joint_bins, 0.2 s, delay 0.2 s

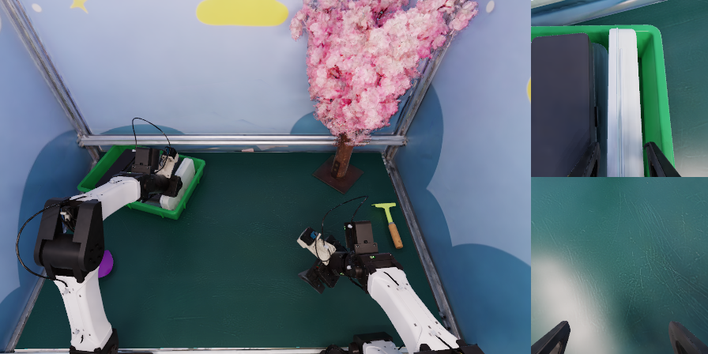R joints 7 60 32 -32 -30 -42, 232 -195 101, 38 54 -75, 82 -57 0, 91. L joints -6 116 82 -15 6 7, 519 230 86, 62 -17 -76, -27 -96 0, 43. Camera -132 -54 891, 65 -2 -76, -1 -100 2

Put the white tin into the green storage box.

128 128 128 128 128 128 255 129 115 131 108 130 130 116
